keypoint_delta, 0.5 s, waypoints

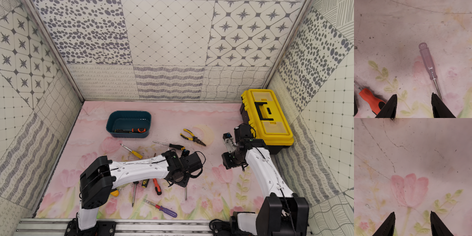R 255 789 376, -6 97 22, 97 0 25, 50. L 18 828 317, 7 97 25, 93 3 -37, 48. Camera 902, 1 78 63, 100 -1 0

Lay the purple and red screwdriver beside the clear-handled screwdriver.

R500500500496500498504500501 L441486450515493436597497504
